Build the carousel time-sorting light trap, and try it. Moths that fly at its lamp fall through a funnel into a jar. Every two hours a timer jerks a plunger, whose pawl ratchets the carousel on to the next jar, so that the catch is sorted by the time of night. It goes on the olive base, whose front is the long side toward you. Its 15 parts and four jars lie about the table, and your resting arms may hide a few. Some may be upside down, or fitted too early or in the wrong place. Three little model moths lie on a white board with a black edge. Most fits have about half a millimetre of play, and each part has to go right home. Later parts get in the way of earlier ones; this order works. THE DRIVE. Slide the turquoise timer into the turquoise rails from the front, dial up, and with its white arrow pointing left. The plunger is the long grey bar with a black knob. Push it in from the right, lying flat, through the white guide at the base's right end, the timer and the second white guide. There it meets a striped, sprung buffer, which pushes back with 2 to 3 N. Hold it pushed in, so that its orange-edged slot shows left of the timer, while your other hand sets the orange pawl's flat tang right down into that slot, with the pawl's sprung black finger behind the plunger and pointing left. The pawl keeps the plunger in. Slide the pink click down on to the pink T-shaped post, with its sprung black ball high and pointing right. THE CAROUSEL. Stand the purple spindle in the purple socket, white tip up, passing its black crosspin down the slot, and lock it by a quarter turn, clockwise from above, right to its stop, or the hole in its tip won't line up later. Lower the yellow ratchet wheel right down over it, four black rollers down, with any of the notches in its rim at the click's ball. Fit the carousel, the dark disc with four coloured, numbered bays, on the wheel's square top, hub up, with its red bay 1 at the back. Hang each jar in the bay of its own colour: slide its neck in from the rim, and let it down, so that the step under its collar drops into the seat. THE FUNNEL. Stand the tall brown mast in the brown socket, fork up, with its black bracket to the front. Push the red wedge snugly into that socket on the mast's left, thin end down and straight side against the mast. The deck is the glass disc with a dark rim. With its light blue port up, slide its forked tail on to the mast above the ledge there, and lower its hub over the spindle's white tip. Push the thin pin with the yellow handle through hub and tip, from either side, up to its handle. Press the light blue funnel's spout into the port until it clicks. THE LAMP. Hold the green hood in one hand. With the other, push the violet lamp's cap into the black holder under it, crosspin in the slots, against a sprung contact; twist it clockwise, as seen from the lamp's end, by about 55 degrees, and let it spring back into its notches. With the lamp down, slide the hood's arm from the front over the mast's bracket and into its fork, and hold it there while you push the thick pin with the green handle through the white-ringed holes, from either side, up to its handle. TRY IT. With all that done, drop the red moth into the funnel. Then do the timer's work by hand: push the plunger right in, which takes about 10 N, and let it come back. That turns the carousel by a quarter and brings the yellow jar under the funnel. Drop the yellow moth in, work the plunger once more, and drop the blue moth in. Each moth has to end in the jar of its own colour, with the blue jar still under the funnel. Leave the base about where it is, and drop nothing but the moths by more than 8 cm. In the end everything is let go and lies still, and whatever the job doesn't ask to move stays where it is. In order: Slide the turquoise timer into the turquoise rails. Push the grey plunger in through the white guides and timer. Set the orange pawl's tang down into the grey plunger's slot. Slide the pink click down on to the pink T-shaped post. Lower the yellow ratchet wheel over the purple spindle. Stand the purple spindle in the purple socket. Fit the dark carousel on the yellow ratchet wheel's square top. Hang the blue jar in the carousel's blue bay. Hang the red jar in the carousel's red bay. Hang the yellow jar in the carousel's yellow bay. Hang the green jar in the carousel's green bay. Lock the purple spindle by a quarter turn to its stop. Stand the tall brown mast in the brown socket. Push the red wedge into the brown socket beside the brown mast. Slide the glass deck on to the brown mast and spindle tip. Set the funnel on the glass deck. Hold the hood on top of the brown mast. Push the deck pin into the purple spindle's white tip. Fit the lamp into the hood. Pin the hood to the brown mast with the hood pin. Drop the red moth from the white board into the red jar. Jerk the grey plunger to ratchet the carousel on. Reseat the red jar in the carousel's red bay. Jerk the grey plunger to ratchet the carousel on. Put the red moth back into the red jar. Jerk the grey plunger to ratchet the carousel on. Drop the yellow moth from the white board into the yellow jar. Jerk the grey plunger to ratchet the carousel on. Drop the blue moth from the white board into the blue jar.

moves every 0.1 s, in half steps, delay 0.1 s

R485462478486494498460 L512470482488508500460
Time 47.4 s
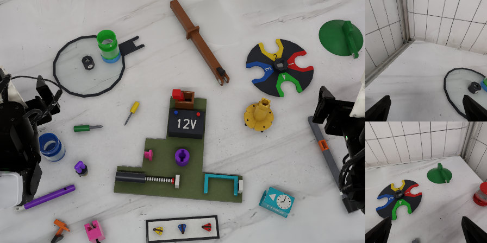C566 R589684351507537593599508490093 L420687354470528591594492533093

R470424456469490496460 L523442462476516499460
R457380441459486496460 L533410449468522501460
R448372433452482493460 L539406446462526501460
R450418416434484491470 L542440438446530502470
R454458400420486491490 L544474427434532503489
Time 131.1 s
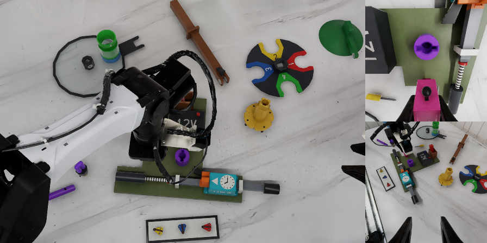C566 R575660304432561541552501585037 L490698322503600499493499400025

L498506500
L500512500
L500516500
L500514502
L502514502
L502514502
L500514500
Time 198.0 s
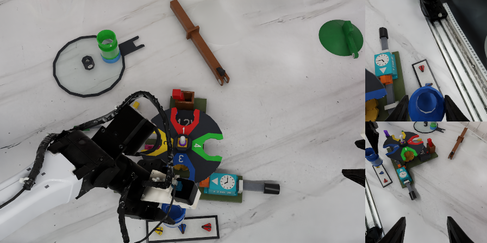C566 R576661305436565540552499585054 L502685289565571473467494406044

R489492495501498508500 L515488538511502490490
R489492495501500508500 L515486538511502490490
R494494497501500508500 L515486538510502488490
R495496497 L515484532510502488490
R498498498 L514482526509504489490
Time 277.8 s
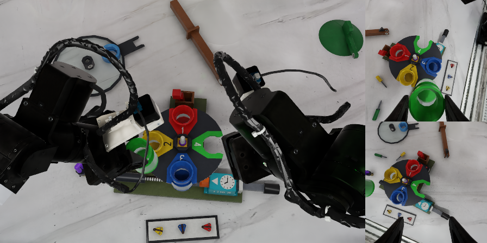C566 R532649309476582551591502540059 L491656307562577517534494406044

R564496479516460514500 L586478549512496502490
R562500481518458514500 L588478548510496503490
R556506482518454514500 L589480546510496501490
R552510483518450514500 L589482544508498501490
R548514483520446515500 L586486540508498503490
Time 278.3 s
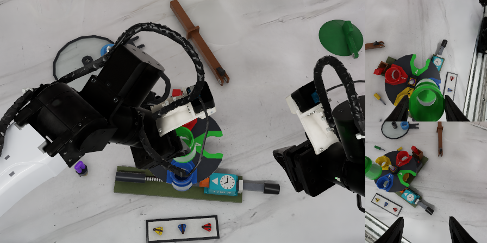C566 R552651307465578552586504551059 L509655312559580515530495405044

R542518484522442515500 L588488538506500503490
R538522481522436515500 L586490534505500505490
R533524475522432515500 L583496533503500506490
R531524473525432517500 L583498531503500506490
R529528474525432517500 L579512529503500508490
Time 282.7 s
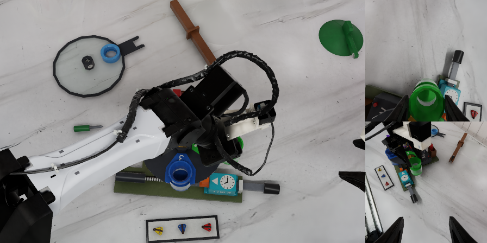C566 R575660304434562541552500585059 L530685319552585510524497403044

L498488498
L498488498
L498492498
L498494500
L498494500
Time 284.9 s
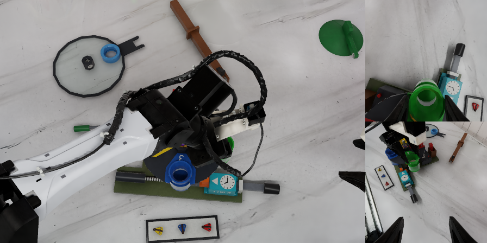C566 R575660304434562541552500585059 L526683320552585512524498403044

L490500497
L488500498
L488500498
L488500498
L490502499
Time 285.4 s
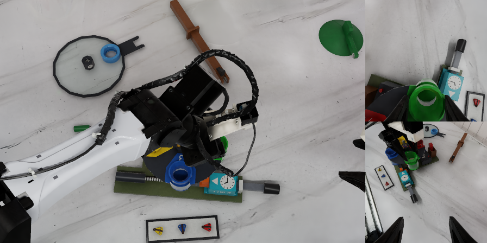C566 R575660304434562541552500585059 L522684320552585511524498403044

L494504499
L498508498
L499512496
L502508498
L502506498
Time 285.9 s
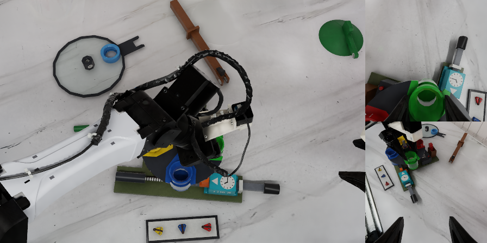C566 R575660304434562541552500585059 L521685320553584512523499403044

L500506498
L500506498
L500506498
L500506498
L500506498
L500506498
L500504498
L500504498
L500504498
L500504498
hold
L500504498
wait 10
L500502500498500502522
L500502500498500502522
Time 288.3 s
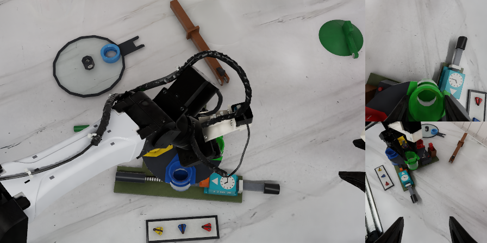C566 R575660304434562541552500585059 L521685320553584511523498403045

L500502500498500502520
hold
hold
L502496502
L502496502
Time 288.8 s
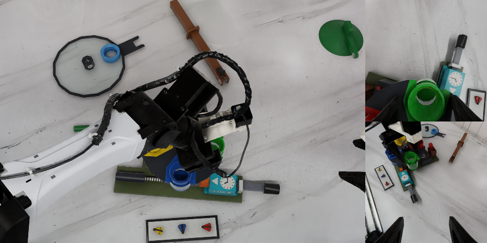C566 R575660304434562541552500585059 L521685319552585510523497403064

L502496502
L502496502
hold
hold
hold
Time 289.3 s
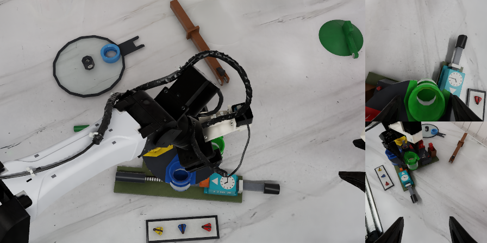C566 R575660304434562541552500585059 L521685320552585510523497403064

hold
R485508522498504500484 L486472498
R470518545496508499485 L473448494
R460526562495512495492 L465422493500486500500
R466526573495520493500 L459398494498474500500
R489514564499522494500 L467410495500474500500
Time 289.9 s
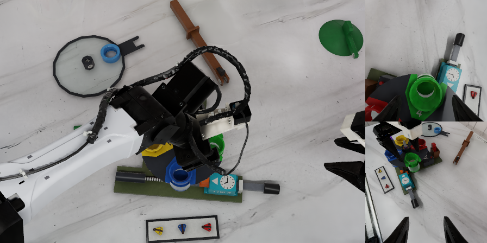C566 R567664309434565537551503586045 L519679319551585510526496403064

R490514570499526494500 L469434496496464503500
R484516575499526494500 L467464495491454509500
R469522581499522492500 L467478493488446512500
R470524589499524492500 L471476494489442510500
R473524595499528492500 L471480496491438509500
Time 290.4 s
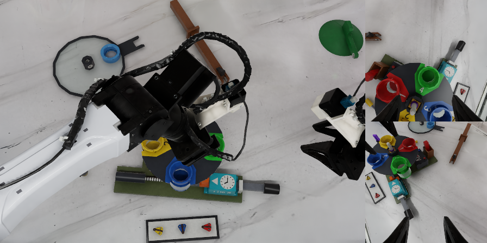C566 R560670319439569538557505582045 L516670319544588518548494413064

R473522597501528492500 L469484498491436509500
R471520597503528492500 L468486501491436509500
R471516597505526491500 L468488502491436509500
R470508601507526493500 L468496502490436512500
R468498605511526492500 L470504500490434514500
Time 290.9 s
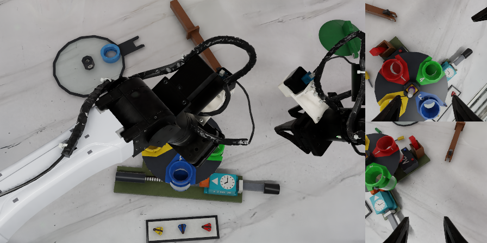C566 R553679331447576537566509575045 L513667319533591526575491434064

R465492608513526494500 L469510498488434514469
R462492606513524494500 L465512497488436516469
R462494606513524494500 L464508499488436516483
R460496605511524494500 L464506499490436516500
R460496603512522496500 L463506497490436516500
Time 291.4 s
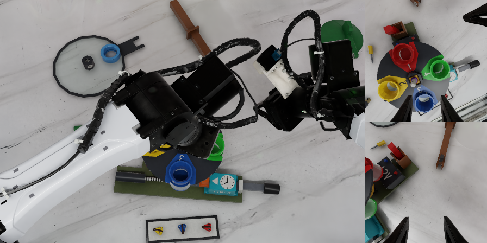C566 R545685346456580540573507568045 L511667319518594527593492465034

R458496603512522496500 L463506493490436518500
R458498601512522496500 L467506495494452515500
R455498599509522495500 L471506494496468513500
R455500597509522495500 L473506494499482510500
R457500597509522495500 L477504497501488510500
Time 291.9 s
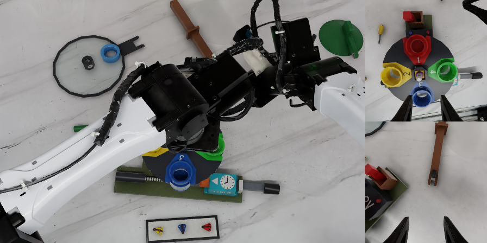C566 R536690361463583542579504561045 L509668319508596525599495489034

R458506591505522495500 L482504501503492510500
R460510586503520495500 L484504500503494508500
R472504562504516497500 L486504502503496508500
R477504554503516495500 L490504499
R478502547503514495500 L492504499
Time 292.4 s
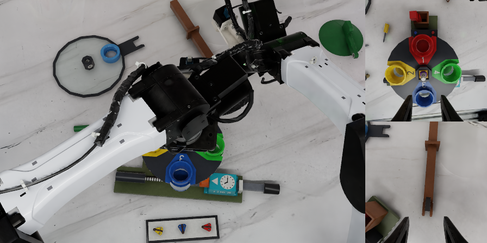C566 R529694373469585543584503554045 L508667319505596527600497492034

R473502554506514497500 L496504499
R476502544506510497500 L498504498
R485508534504510497500 L500504498
R488506530506508499500 L500504498
R488504530506506499500
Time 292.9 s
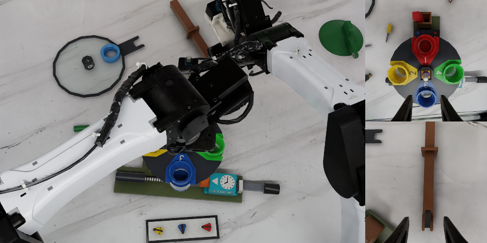C566 R526697379473586543586502550045 L507668319504596528600498493034

R486504530508506499500
R484502532508504501500
R484502531508504501500
R484502532508504501500
R486496530510504501500
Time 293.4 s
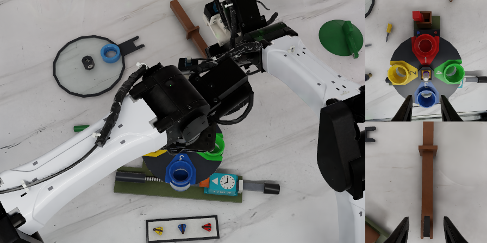C566 R525700380473587542587502550045 L507668319503596528600499493034

R488492526510504501500
R489488522510504501500
R489488522510504501500
R489488522510504501500
R489488522510504501500
R489488522510502501500
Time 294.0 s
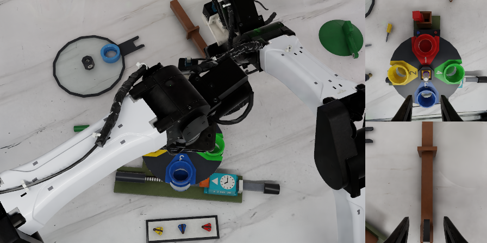C566 R524700381474586543587502549045 L507668319503596528600499493034

R492490517508502501500
R498494512
R499498506
hold
hold
